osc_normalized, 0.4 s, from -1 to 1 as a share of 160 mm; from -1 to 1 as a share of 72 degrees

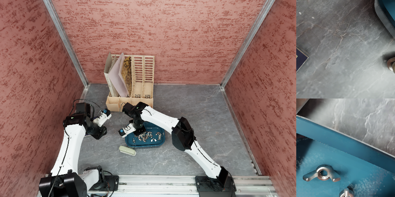R 270 126 44, -10 15 -98, 86 50 -1, 16. L 227 299 159, 31 -21 -93, -56 -83 0, 31. Camera -135 51 896, 63 0 -78, 1 -100 0

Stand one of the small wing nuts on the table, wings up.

[-0.015, 0.012, -0.119, -0.007, 0.003, 0.003, 0.63, 0.000, 0.000, 0.000, 0.000, 0.000, 0.000, 0.32]
